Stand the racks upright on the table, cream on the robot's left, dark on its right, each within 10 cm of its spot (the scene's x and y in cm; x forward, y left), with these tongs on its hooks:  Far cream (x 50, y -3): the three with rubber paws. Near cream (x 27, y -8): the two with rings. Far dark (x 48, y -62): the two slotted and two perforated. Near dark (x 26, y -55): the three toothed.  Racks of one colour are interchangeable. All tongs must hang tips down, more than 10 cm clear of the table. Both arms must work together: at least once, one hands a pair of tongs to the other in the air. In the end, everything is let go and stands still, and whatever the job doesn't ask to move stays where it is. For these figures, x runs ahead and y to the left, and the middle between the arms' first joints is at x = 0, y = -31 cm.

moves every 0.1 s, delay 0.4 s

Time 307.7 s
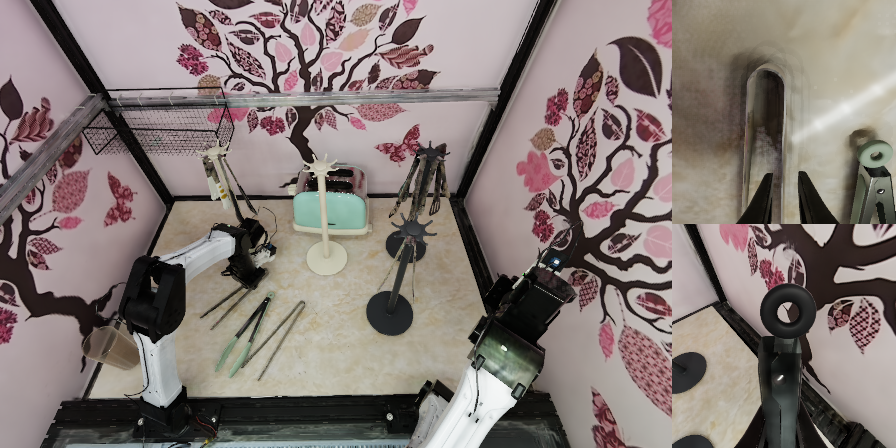C551 R595638325559548565575499433018 L433715366500600498580499441019

L500512500
L500512500
L499512500
L499512500
L499512500498502501481
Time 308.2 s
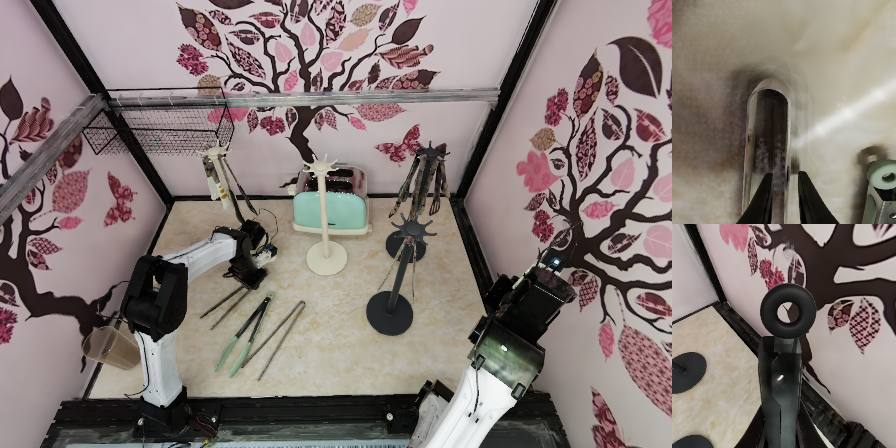C551 R595638325559548565575499433018 L433718368501600500580500441019

L499510499498502501481
L499507499499501500493
L499506499
L499506499
L499506498
L499506498
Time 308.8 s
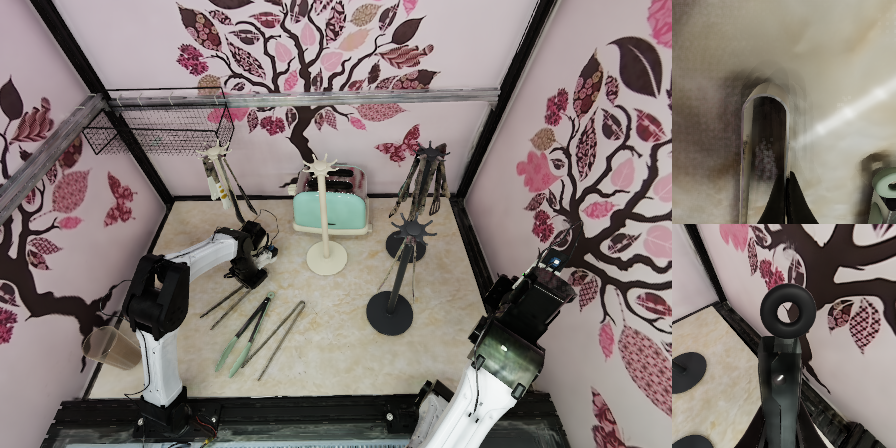C551 R595638325559548565575499433018 L433719368501600500580499440003

L499506498
L499489498
L499472499
L506457501501501498498
L513443505503501495498
L526445506506502489498
L535448505508503485498
L537456503508504484498
L545455504510505481498
L551452507512505477498
